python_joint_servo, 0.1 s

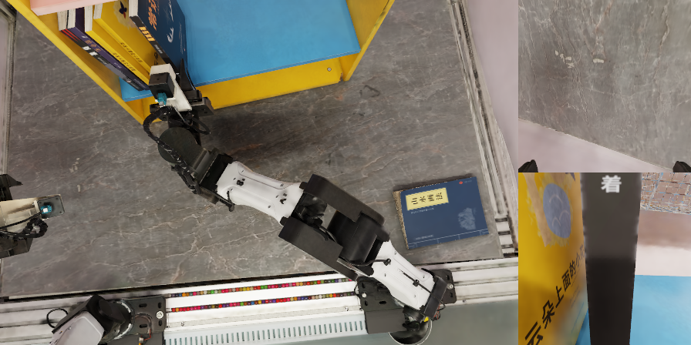R joints 55 139 94 51 54 -11, 460 114 186, 100 1 6, 0 -99 11, 12. L joints 32 71 61 -64 8 114, 225 416 161, 29 3 -96, -95 -11 -29, 86. Camera 142 -7 756, 18 -1 -98, -9 -100 0
right.servo_j([0.959, 2.420, 1.632, 0.884, 0.944, -0.187])
right.gripper.move(0.012)
left.servo_j([0.559, 1.238, 1.058, -1.117, 0.131, 1.983])
left.gripper.move(0.086)

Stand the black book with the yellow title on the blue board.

right.servo_j([0.970, 2.461, 1.660, 0.907, 0.961, -0.241])
right.gripper.move(0.000)
